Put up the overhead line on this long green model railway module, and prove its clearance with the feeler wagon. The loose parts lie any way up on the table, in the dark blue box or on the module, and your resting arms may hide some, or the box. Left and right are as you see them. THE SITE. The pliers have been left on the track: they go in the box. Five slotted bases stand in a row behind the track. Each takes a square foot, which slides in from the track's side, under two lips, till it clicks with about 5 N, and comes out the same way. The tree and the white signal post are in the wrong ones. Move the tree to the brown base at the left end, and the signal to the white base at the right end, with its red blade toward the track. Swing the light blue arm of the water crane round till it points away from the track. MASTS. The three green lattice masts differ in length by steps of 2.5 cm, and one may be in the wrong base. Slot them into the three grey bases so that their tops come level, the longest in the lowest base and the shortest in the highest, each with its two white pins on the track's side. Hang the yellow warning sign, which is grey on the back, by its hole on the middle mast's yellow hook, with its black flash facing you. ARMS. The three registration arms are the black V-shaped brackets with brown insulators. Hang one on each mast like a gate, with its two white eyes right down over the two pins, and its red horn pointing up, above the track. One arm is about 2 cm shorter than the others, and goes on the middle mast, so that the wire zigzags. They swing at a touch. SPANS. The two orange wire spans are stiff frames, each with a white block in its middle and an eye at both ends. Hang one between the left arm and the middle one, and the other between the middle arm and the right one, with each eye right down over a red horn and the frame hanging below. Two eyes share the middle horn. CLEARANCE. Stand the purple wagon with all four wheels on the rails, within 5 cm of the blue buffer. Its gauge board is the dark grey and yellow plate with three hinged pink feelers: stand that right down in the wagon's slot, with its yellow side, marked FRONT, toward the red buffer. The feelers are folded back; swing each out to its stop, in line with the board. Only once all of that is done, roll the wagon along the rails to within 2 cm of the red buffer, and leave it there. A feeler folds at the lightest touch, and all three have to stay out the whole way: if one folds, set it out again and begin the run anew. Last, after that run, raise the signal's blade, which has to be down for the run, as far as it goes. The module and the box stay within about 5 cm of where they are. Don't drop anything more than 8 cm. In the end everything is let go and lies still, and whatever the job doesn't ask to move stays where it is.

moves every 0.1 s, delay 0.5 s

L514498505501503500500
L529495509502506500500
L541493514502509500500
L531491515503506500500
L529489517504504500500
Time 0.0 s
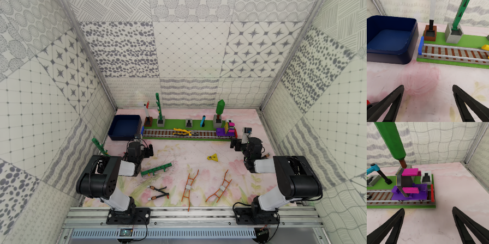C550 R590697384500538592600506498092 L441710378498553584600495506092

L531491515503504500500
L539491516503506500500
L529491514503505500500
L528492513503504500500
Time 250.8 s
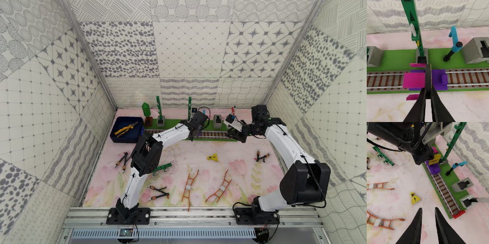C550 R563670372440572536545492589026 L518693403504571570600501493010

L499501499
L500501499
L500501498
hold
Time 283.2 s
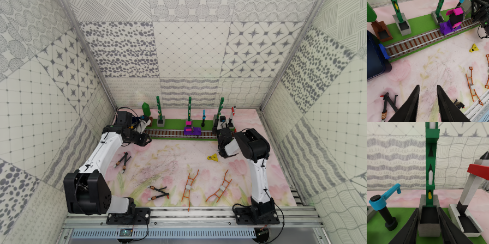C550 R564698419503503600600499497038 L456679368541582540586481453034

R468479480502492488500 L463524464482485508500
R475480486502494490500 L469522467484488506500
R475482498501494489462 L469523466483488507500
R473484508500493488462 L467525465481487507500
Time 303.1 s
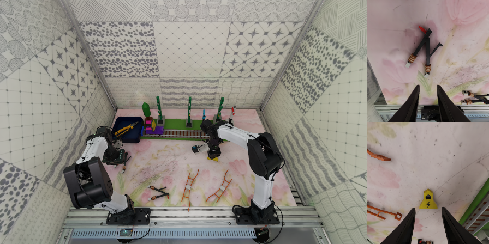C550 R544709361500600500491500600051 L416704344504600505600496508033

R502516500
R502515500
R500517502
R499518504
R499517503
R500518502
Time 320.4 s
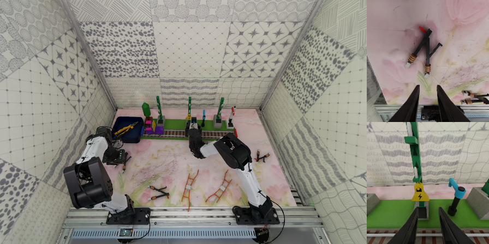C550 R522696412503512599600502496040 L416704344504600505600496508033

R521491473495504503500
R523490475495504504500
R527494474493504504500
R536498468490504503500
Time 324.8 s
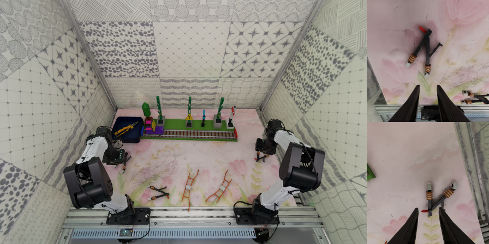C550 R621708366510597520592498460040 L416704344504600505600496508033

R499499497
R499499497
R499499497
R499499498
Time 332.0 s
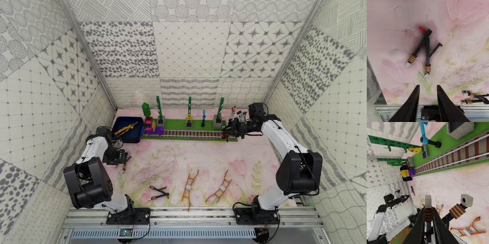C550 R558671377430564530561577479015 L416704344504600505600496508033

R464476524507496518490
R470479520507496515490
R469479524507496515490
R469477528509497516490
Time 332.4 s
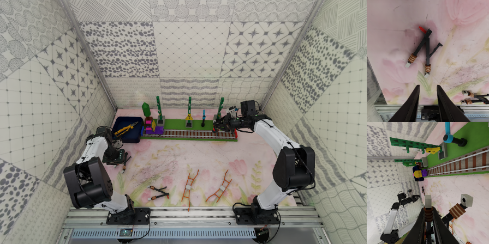C550 R546666385419550532547587483015 L416704344504600505600496508033

R473476525509497514490
R470474528510497515490
R468469531512497517490
R474468526513497514490
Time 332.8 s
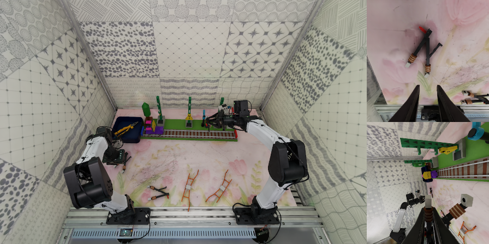C550 R536665391413538532535592485015 L416704344504600505600496508033

R473471521512496515490
R473472518511496515490
R470472520512495516490
R470475518511495516490
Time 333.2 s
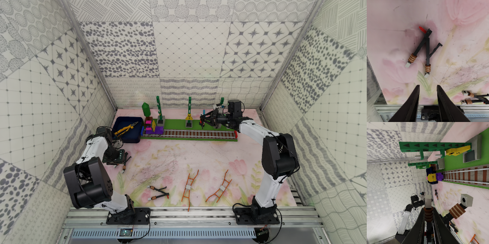C550 R529667398410529532525596485015 L416704344504600505600496508033

R479476512510495513490
R489475512510497509490
R496474513510498507490
R498474514510498505490
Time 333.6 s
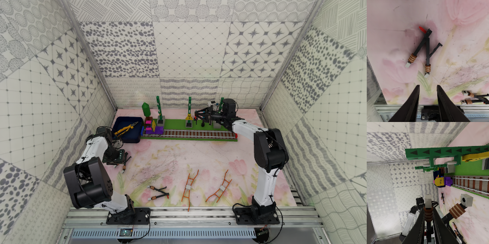C550 R521667406407517532514598489015 L416704344504600505600496508033

R498480513509498504490
R498486511507498503490
R500488511506499503490
R501489511506499502490
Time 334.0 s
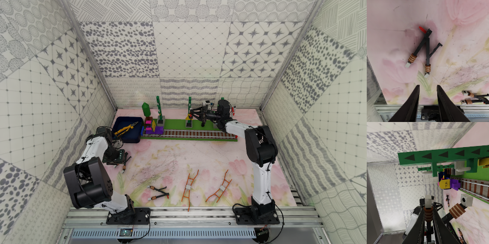C550 R515667410405508530505599490015 L416704344504600505600496508033

R502487512506499502490
R502486510507499502490
R503487507506499502490
R502489504505499502490
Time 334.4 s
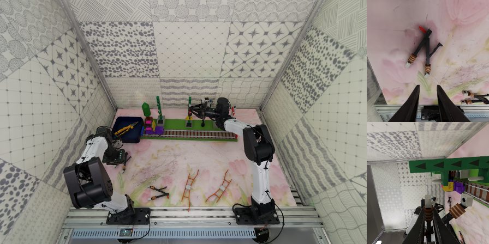C550 R514665413404505529503600493015 L416704344504600505600496508033

R502489504505499502490
R502489504505500502490
R502488504505500502490
R502488503505500501490
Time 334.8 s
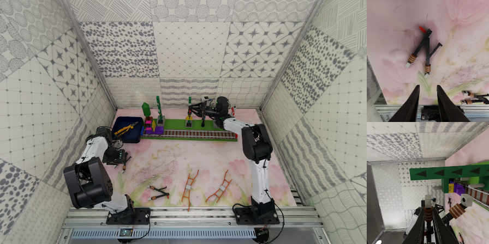C550 R514665416404504529502600494015 L416704344504600505600496508033

R501490502504500501490
R501495501
hold
hold
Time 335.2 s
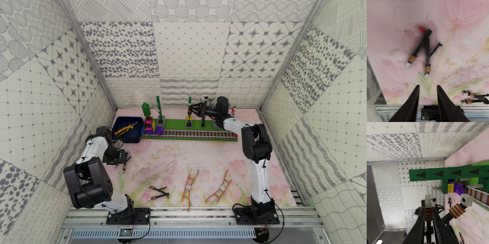C550 R514665416404503529502600494015 L416704344504600505600496508033

hold
hold
hold
hold
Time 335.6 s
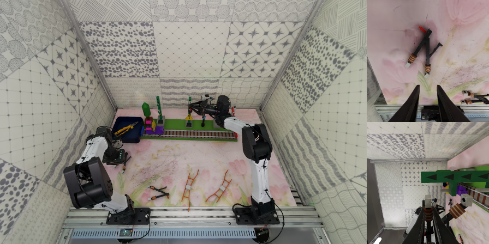C550 R514662417404501529500600498015 L416704344504600505600496508033

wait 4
R498504501499500500490
R495506502497500501490
R497504506
R499500509498501501490
R500494508
R501491508
R501492509
R501495510
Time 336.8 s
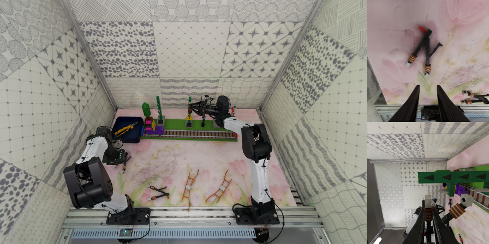C550 R514664417404501528501600497015 L416704344504600505600496508033

R501499506497501500490
R500500503497500500490
R500503501497500500490
R500506501497500500490
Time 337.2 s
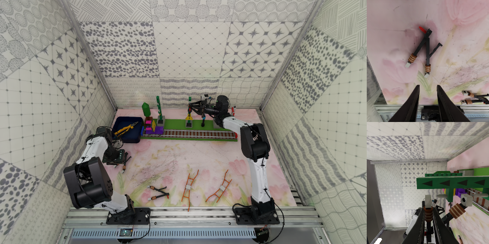C550 R514663419404500529500600498015 L416704344504600505600496508033

R500505501
R500504501
hold
hold
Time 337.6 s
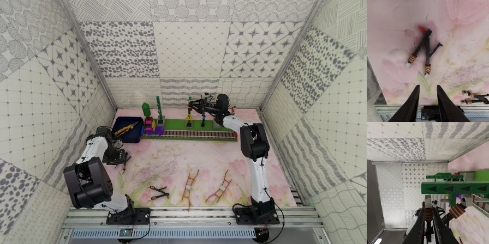C550 R514662421404500529500600499015 L416704344504600505600496508033

hold
hold
R500504501
R499507501498499499490
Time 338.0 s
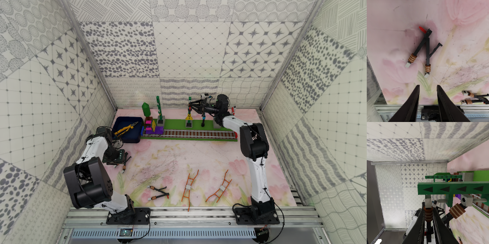C550 R514664421404500529500600498015 L416704344504600505600496508033

R499510501
R499510501
R500508501
R500507500
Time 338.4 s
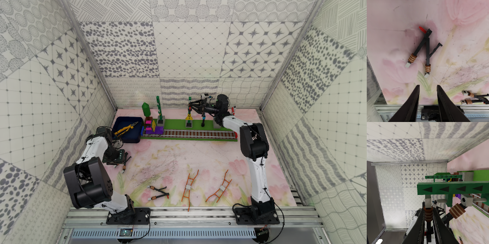C550 R514664421404500529500600497015 L416704344504600505600496508033

R500506500
R500508500
R500509499
R500509499
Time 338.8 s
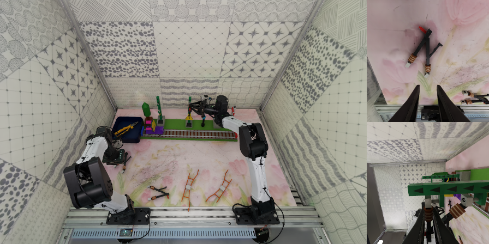C550 R514667422404502529500600495015 L416704344504600505600496508033

R500506498
R500505498
R500503498
R500504498
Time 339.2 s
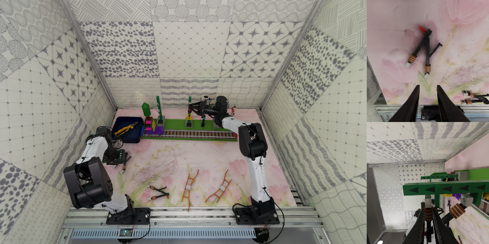C550 R514669422404502529500600494015 L416704344504600505600496508033

R500504498
R500503498
R500504498
R500503499
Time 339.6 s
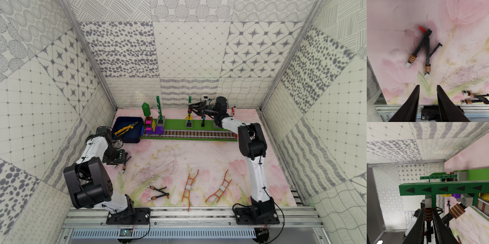C550 R514670422404502529500600494015 L416704344504600505600496508033

R500503499
R500502500
R500502500
hold
R500502500
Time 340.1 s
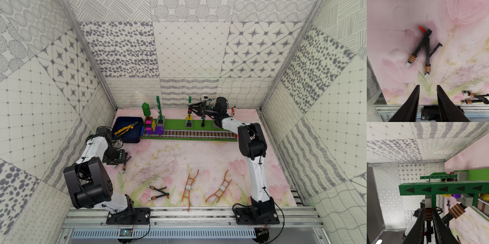C550 R514670422404501528500600495015 L416704344504600505600496508033

hold
hold
hold
hold
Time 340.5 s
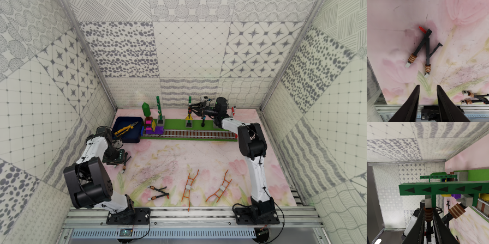C550 R514670422404501528500600496015 L416704344504600505600496508033

hold
R499502499499501501490
R498502497499502502490
R498502497499502502523
R497501499498502501523
R498501501496502501519
R498494501
R498493501
R497493501
R498493501
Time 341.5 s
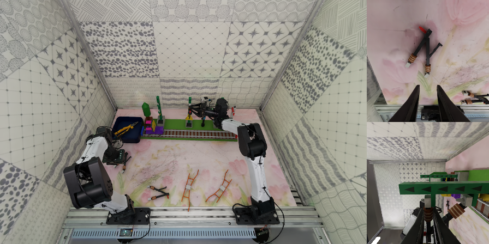C550 R514671421404500528499600498027 L416704344504600505600496508033

R499493500
R499493500
R499493499
R505494499
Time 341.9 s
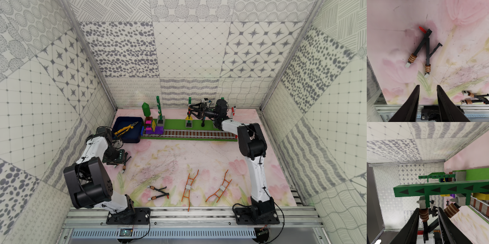C550 R514672421404501529499600495036 L416704344504600505600496508033

R511494498
R521495495
R527496491
R528486489509501497500
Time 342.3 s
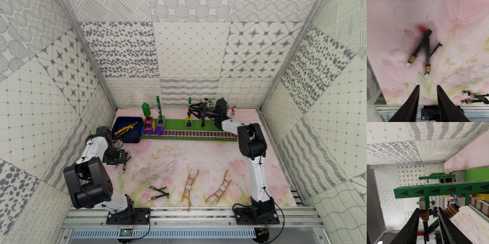C550 R515672421405501530499600494036 L416704344504600505600496508033

R524478486516501493500
R516468483523500490500
R511460480528499489500
R510460479530499488500
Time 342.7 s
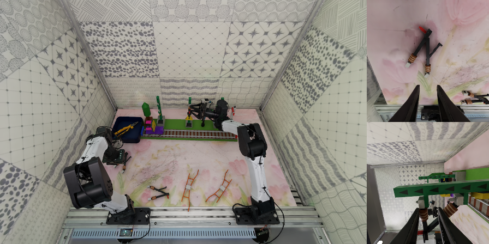C550 R515673421405500531498600494036 L416704344504600505600496508033

R511467478529499487500
R512474478527499487500
R514478478527499486500
R507484474526499485500
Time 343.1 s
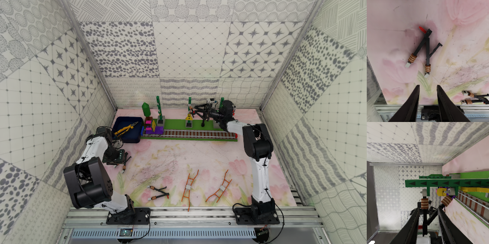C550 R523670419406502534504600504037 L416704344504600505600496508033

R499488470526498484500
R489499465523496483500
R481508463521496482500
R481511468516496485500
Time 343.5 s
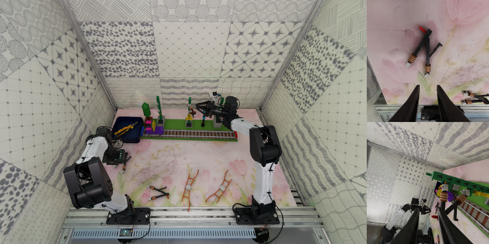C550 R524660414406503534513595528037 L416704344504600505600496508033

R482515467514496484500
R486516468515496483500
R491512472513496485500
R491512468514495485500
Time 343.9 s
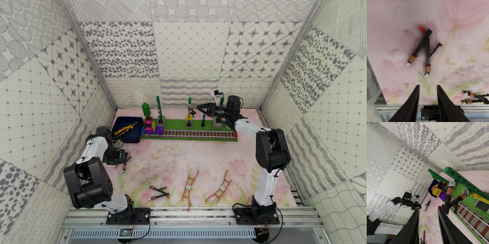C550 R525656407406508535525583550037 L416704344504600505600496508033

R490515464515493484500
R494514468512494486500
R494514466513492485500
R495516464514492484500
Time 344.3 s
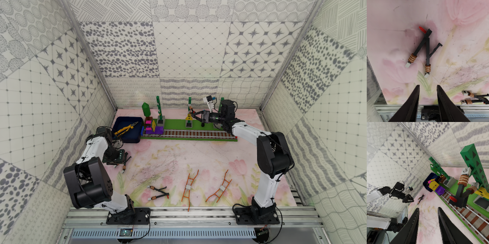C550 R517662397407519532535570563037 L416704344504600505600496508033

R498513469511493487500
R498515464511491486500
R500516463513490485500
R502514469510491487500
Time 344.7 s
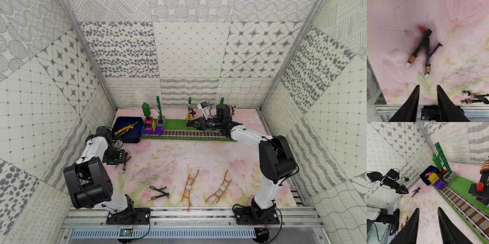C550 R513667388408528529540556572037 L416704344504600505600496508033

R500515464510489486500
R500517462511488485500
R501514467509490488500
R495515465507488488500
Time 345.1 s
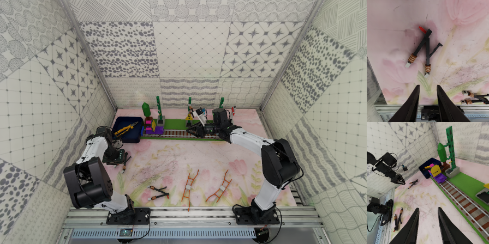C550 R511671379411537526541543581037 L416704344504600505600496508033

R489516466506488488500
R487517465505488487500
R482517463503487488491
R480517466502488488491
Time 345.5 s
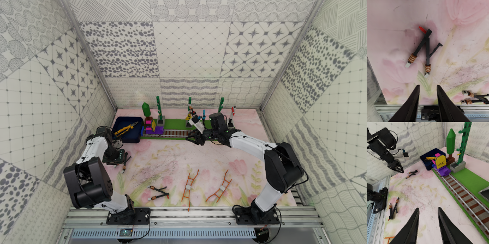C550 R509676369414547521537529588037 L416704344504600505600496508033

R477517468501489488495
R483513478501492491500
R485516477500492490500
R485517474500491489500
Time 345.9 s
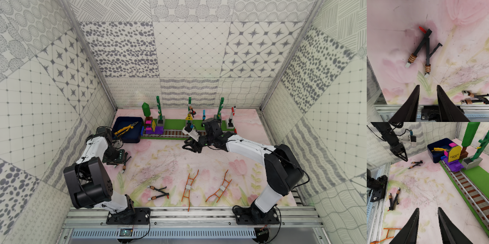C550 R505680361417554515530521593037 L416704344504600505600496508033

R480518470501490488500
R485515474501491490500
R488516472501491490500
R489516471501491489500
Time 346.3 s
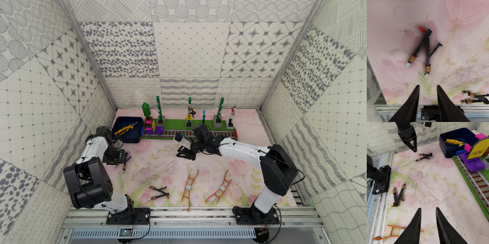C550 R496685349422562506520515597029 L416704344504600505600496508033

R485518467502489488500
R488514472501491490500
R491516470502491490500
R494516469502490489500
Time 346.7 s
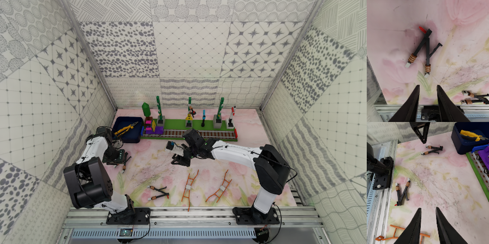C550 R489689341428569501512512599029 L416704344504600505600496508033

R491518464503489488500
R493514471502490490500
R496516469503490489500
R498516469503490489500
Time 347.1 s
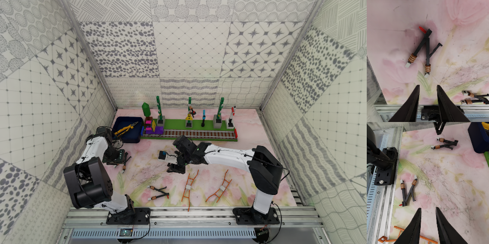C550 R483693332434575496504508600029 L416704344504600505600496508033

R497516468504489489500
R499514471503490490500
R500516478502492491500
R500517486501495493500
